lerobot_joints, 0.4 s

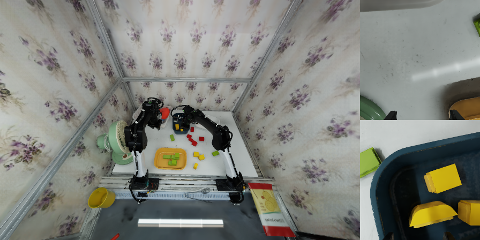R joints 33 137 126 -56 -12 -44, 440 40 105, 22 41 -88, 97 -19 15, 39. L joints -8 116 111 -86 1 10, 374 256 155, -1 -1 -100, -28 -96 1, 43. Camera -148 66 854, 66 -1 -75, 1 -100 2
{"right_j1.pos": 32.9, "right_j2.pos": 136.8, "right_j3.pos": 126.5, "right_j4.pos": -56.3, "right_j5.pos": -12.3, "right_j6.pos": -44.5, "right_grip.pos": 43, "left_j1.pos": -7.7, "left_j2.pos": 115.8, "left_j3.pos": 110.6, "left_j4.pos": -85.6, "left_j5.pos": 1.1, "left_j6.pos": 9.8, "left_grip.pos": 48}

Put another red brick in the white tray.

{"right_j1.pos": 32.7, "right_j2.pos": 123.1, "right_j3.pos": 108.0, "right_j4.pos": -56.6, "right_j5.pos": -7.9, "right_j6.pos": -30.6, "right_grip.pos": 34, "left_j1.pos": -7.7, "left_j2.pos": 115.8, "left_j3.pos": 110.6, "left_j4.pos": -85.6, "left_j5.pos": 1.1, "left_j6.pos": 9.8, "left_grip.pos": 48}
